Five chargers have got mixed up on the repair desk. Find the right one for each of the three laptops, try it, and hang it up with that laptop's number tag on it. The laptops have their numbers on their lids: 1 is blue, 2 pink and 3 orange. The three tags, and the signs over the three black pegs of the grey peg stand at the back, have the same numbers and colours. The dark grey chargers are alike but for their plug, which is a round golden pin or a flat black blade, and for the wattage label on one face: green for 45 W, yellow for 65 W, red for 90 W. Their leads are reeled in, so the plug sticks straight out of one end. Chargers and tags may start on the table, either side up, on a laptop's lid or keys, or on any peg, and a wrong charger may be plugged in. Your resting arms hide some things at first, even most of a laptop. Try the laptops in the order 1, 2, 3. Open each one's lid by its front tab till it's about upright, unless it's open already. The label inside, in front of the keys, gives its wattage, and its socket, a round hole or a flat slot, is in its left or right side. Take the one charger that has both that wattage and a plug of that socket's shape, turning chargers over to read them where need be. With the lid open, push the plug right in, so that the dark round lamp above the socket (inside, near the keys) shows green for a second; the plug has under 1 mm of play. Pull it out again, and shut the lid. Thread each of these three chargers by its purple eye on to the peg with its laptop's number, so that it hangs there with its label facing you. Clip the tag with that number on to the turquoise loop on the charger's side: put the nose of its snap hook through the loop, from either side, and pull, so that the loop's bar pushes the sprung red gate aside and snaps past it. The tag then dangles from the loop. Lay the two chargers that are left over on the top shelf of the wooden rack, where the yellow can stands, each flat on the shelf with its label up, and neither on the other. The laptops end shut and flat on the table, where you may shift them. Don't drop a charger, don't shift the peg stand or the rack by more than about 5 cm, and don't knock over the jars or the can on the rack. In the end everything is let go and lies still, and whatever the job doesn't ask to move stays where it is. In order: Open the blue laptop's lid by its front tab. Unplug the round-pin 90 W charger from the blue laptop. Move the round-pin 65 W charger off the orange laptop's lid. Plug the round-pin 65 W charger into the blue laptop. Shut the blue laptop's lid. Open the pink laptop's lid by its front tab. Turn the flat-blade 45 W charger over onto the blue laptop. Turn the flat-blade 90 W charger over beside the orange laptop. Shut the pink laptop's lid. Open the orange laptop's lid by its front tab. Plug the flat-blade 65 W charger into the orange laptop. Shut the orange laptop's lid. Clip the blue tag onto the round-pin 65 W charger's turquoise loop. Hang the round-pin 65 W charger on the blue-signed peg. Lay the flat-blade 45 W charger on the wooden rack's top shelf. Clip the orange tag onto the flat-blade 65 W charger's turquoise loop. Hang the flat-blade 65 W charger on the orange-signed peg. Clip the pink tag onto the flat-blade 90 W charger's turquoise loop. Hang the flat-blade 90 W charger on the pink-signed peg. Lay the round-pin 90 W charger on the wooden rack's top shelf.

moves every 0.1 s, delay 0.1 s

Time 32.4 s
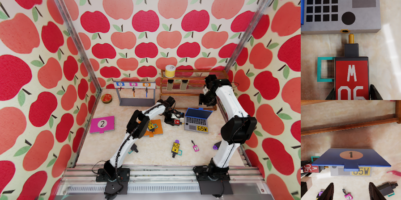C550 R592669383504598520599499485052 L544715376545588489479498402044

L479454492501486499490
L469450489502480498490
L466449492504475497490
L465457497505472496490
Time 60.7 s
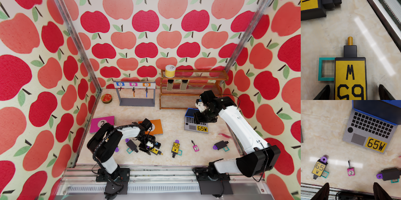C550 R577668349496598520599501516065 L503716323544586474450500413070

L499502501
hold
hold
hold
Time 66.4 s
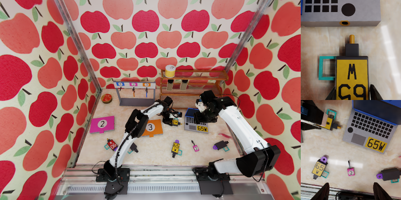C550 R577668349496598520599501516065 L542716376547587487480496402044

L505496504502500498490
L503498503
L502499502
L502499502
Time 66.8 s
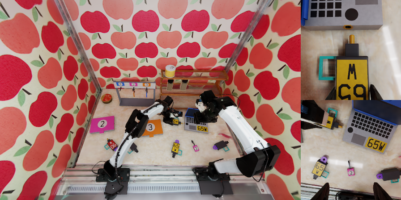C550 R577668349496598520599501516065 L543715377549587489480498402044

hold
hold
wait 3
L502501500
L503502500
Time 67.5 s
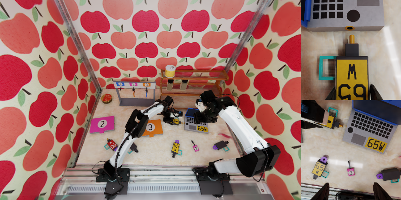C550 R577668349496598520599501516065 L543715377549587489480499402044

L505503501
L506503500
L506503500
L504503499499500500490
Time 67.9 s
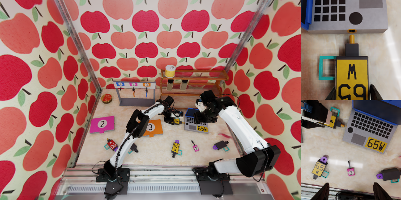C550 R577668349496598520599501516065 L545716378549586489480499402044

L502502499
hold
hold
hold
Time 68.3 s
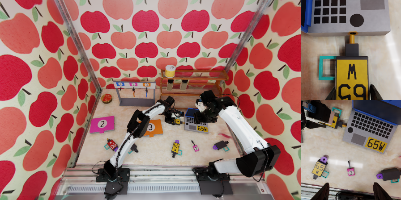C550 R577668349496598520599501516065 L546716378549586489480499402044

hold
L500500499
L500500498
L501501498
L501501497
L501501497
L501501498
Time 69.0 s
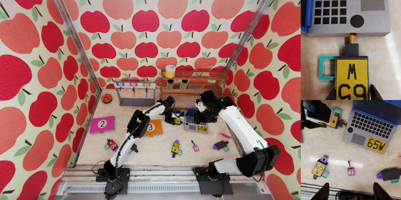C550 R577668349496598520599501516065 L546716378549586489480499402044

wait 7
L501500499
L503500499
L504500499
L506500499
L507500498
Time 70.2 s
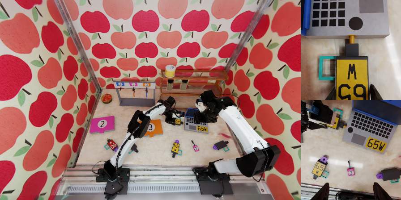C550 R577668349496598520599501516065 L548717378549586489480499402044

L507500498
L508500498
L506500499
L505500499
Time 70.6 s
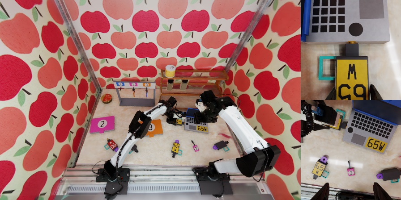C550 R577668349496598520599501516065 L550717377549586488480498402044

L503500499
L503500499
L503500499
L503500499
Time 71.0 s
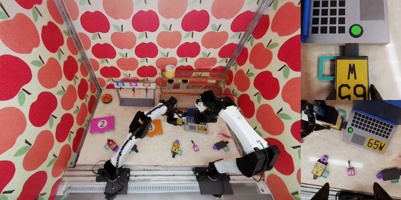C550 R577668349496598520599501516065 L550717377549586488481498402044

L503500499
L503500500
L503500500
L503500500
L502500500
L502500500
L502500499
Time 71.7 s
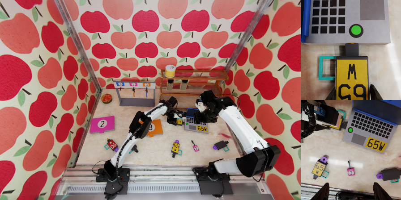C550 R577668349496598520599501516065 L550717377549587489481498402044

L502500500
L502500500
L502500500
L502500500
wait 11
L497500501
L495500503500499500490
L492500504
L488501504
L484501504
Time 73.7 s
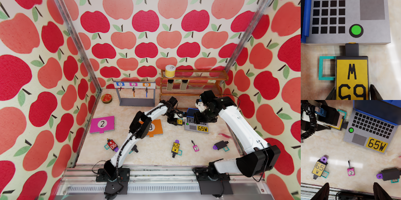C550 R577668349496598520599501516065 L551717377550586489480499402044

L481501505
L479501505
L477501504
L474501504499499503490
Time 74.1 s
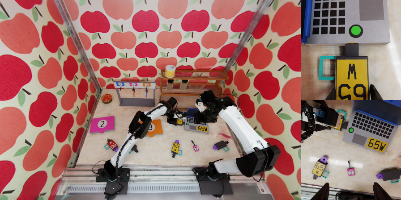C550 R577668349496598520599501516065 L551717377552585490480500402044

L474500504499499504490
L471500505498499505490
L468501505498499505490
L468500505498499505490
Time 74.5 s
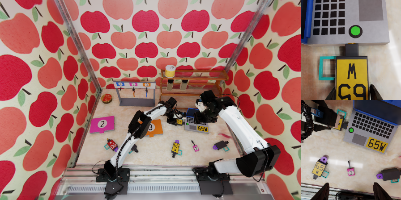C550 R577668349496598520599501516065 L551717377553584490479501402044

L469500505498498506490
L469500506498498506490
L469500506498498506490
L469500506498498507490
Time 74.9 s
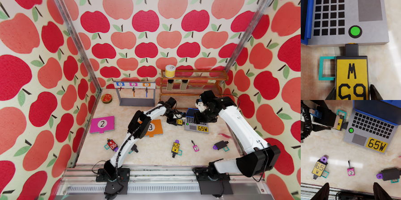C550 R577668349496598520599501516065 L551717377554584490479502402044

L469500506498498507490
L471500506498497507490
L478500503498497506490
L490500499499498505490
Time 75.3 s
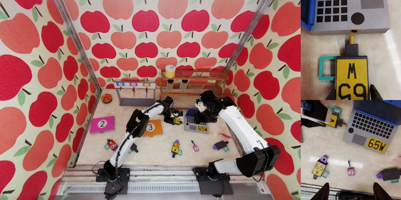C550 R577668349496598520599501516065 L544717379553584489480500402044

L500500494500500504490
L504501494
L503501495
L503501495
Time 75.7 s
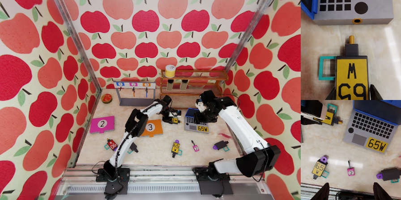C550 R577668349496598520599501516065 L542716380550586490481500402044

L503501496
L503502496
L503502496
L503502497
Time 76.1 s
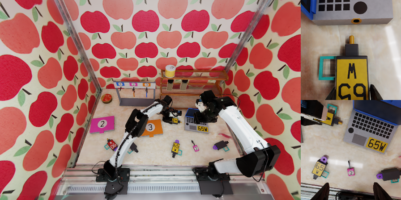C550 R577668349496598520599501516065 L542716380549587491481500402044

L502502498
L502502499
L502502499
L502502499
L502502500
L502502500
L502502500
L501501501
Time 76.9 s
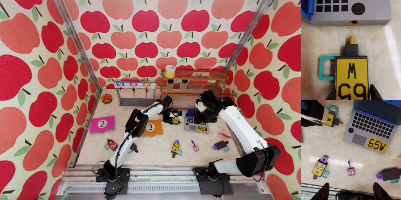C550 R577668349496598520599501516065 L542716379548587490481499402044

L501501502
L500501502
L500501502
R505501510501503500487 L500495502
R510501519502507500487 L500488502
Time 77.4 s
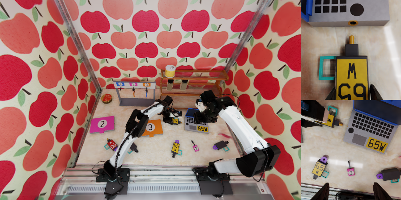C550 R577668349496598520599501516062 L542716379548587490481499402044

R517501531503510500492 L499480501
R519501540505512499500 L499472499500501498490
R521500543506513499500 L498466499
R522500544507514499500 L494462492502504497490
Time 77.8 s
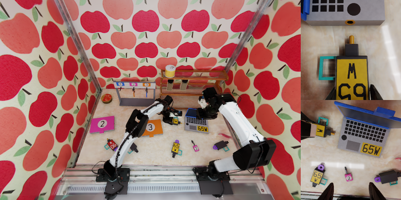C550 R582669357497598521600501506052 L542715377546588487481496402044

R523500545507515498500 L489459485503506496490
R524499545507515498500 L485454479503509494490
R520499538507513498500 L481451472504511493490
R516499531506510498500 L481452469505513492490
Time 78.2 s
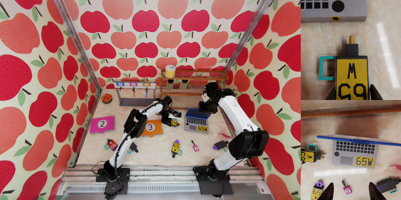C550 R590670371502596526600501490052 L537710371544588482475493403044

R513499525505509498500 L478458466504514492490
R509498519504506498500 L485465477504511493490
R507499512503505499500 L483470477504511493490
R505499506502503499500 L480474474504511493490
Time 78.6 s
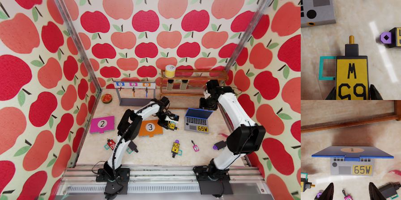C550 R592670376504596529599501485052 L532705362544587478466493406044

R504499505 L474475466503513493490
R503499505 L475474466504514492490
R503499505 L475476467504514491490
R503499504 L474481466503514492490
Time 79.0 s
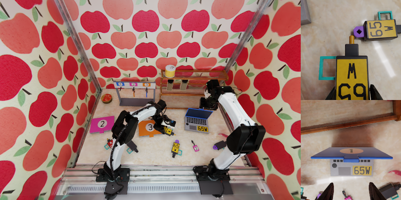C550 R592670377504596529599501484052 L525703351541587472455492411044

R502499503 L473488465503513492490
R501500502 L474492465502513493490
L474495465502513493490
L484491479503510492490
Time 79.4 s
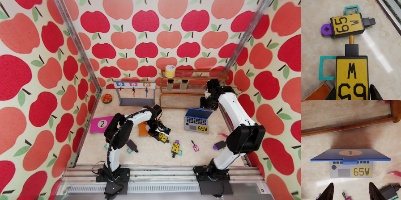C550 R593669378505595530598500482052 L516704338538586465444491418044

L484494479504510492490
L483495478504510492490
L480498473503510492490
L484496478502509493490
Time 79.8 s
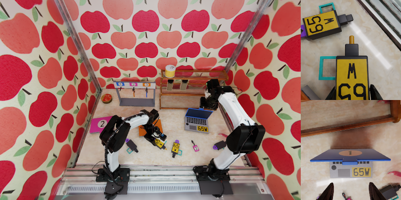C550 R593669378505595530598500482052 L510707330536585461436492424044

L491499485503507493490
L495501491503505493490
L495502491502504493490
L497500493502503493490
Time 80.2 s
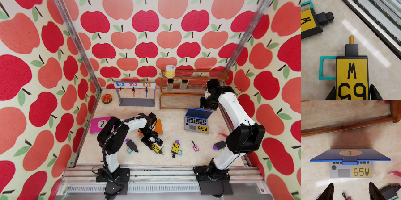C550 R593669378505595530598500482052 L506711324534584458430493429044

L499499494502503494490
L500496496502502494490
L500496497502501494490
L500498497501501495490
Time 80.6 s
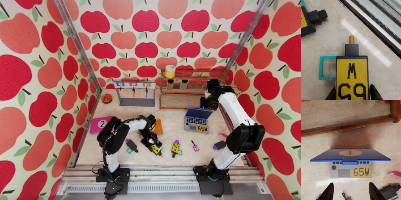C550 R593669378505595530598500482052 L506713323534584459429495430044

L500500497501500495490
L501500498501500495490
L500499497500500496490
L500497497500500496490
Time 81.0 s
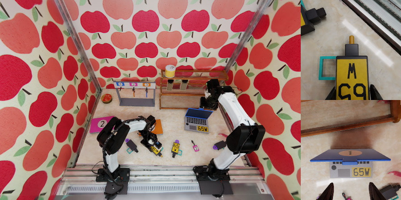C550 R593669378505595530598500482052 L506714323535585460429497430044

L500496497499500497490
L499496496499500497490
L499496496499500497490
L499496496499500497490
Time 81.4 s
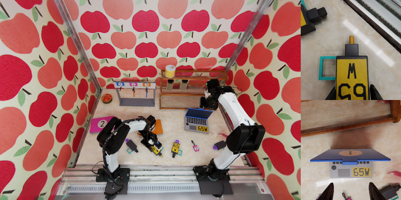C550 R593669378505595530598500482052 L506714323536584460429497430044

L499496496
L500495499
L500495501
L501495502
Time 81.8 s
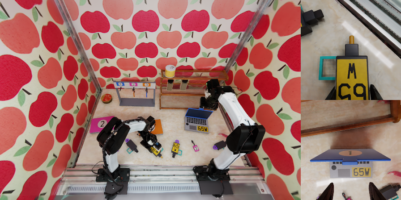C550 R593669378505595530598500482052 L506714322537583459428497430044

L500497501
hold
hold
hold
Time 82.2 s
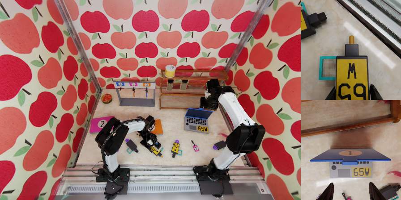C550 R593669378505595530598500482052 L506713322538583460428499430044

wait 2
L500502500
L500503500
L500506500
L500508501
L500509500
L500509500
